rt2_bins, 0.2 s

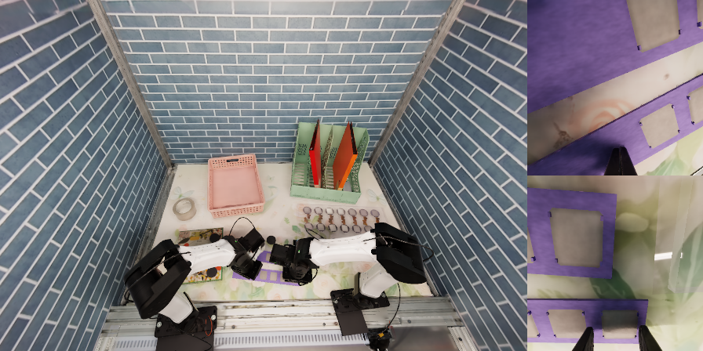R 94 -85 21, 0 1 -100, -21 -98 -1, 34. L 128 70 15, -8 -27 -96, -56 -79 26, 0. Camera -139 68 891, 66 -8 -75, -11 -99 1

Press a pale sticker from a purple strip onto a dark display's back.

0 128 127 126 126 129 128 158 128 128 128 128 128 128 255
